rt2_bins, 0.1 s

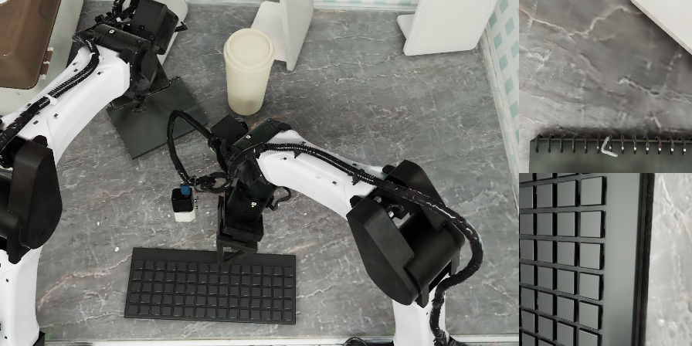R 194 -1 41, -48 33 -81, 86 0 -50, 59. L 486 174 75, 38 23 -89, 49 -87 -1, 59. Camera -1 -1 851, 38 -7 -92, -1 -100 7

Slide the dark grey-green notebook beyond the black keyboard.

0 132 128 139 125 128 123 93 134 130 123 127 129 128 90
